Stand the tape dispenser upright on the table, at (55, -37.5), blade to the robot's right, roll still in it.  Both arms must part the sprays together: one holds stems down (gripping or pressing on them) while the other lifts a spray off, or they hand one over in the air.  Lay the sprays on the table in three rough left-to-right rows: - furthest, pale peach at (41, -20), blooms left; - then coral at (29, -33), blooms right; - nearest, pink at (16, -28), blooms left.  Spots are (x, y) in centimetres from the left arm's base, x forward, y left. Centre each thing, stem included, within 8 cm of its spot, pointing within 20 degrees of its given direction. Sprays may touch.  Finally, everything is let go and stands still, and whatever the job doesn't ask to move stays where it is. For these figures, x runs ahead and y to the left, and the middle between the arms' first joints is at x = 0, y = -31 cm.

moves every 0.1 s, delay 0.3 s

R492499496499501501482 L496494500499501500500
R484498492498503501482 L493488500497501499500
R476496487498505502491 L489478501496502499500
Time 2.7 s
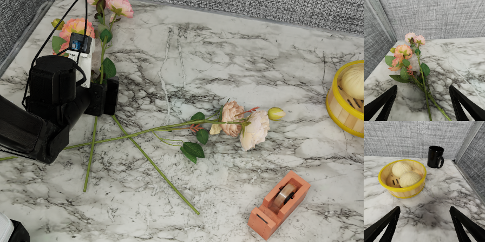C553 R605656358530542585595494469093 L453656398513540591598509481094

R473494483498508502500 L486467504496503498500
R475496480497511503500 L485463505495504497500
R476499477495513503500 L486467502492506497500
R477501475494514503500 L487472498488508497500
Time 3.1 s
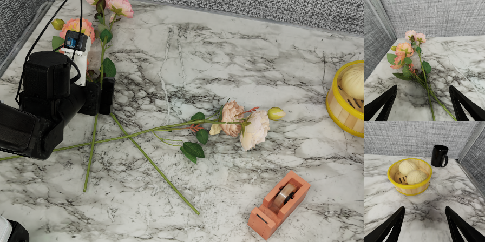C553 R596654356529544585595495470075 L450652397514544589598508481094

R477500474494515502500 L488473497486509497500
R478496476495516502500 L489472495485510496500
R478491479497517502500 L490471494485511496500
R480489479498517502500 L490471491485511495500
